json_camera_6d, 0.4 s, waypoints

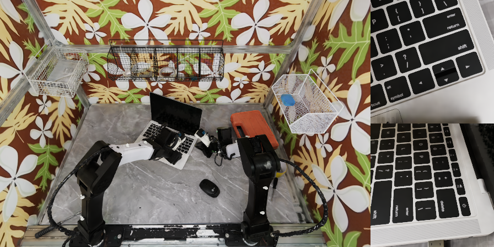R 69 119 1015, -72 2 70, 51 -67 54, 13. L -52 156 974, 35 25 90, 72 54 -43, 65. Camera 885, 0 -62 -78
{"right": {"position": [0.069, 0.119, 1.015], "rotation": [-0.476, -0.744, -0.468, 0.511, -0.667, 0.542], "gripper": 0.013}, "left": {"position": [-0.052, 0.156, 0.974], "rotation": [0.591, -0.807, -0.010, 0.725, 0.536, -0.432], "gripper": 0.065}}

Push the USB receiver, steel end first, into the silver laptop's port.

{"right": {"position": [0.067, 0.113, 1.015], "rotation": [-0.548, -0.686, -0.478, 0.423, -0.721, 0.549], "gripper": 0.007}, "left": {"position": [-0.055, 0.165, 0.981], "rotation": [0.599, -0.801, 0.010, 0.725, 0.536, -0.432], "gripper": 0.066}}
